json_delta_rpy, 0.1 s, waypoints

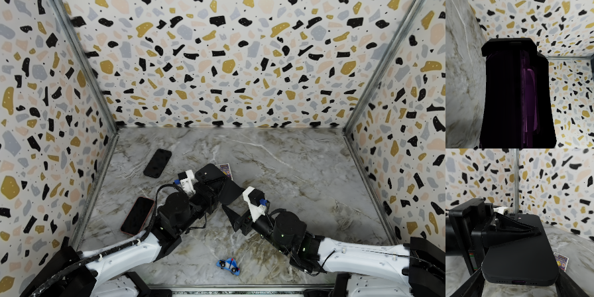R 223 16 239, 71 70 -5, 70 -71 1, 73. L 283 53 244, 74 -67 -1, 2 1 100, 9. Camera -138 62 889, 65 -1 -76, 0 -100 1

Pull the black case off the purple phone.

{"right": {"position": {"x": -6.9, "y": -8.2, "z": 22.0}, "rotation": {"roll": 1.3, "pitch": -1.0, "yaw": -0.2}, "grip": 0.67}, "left": {"position": {"x": -6.6, "y": -7.2, "z": -1.2}, "rotation": {"roll": 1.1, "pitch": -0.2, "yaw": -2.8}, "grip": 0.00}}
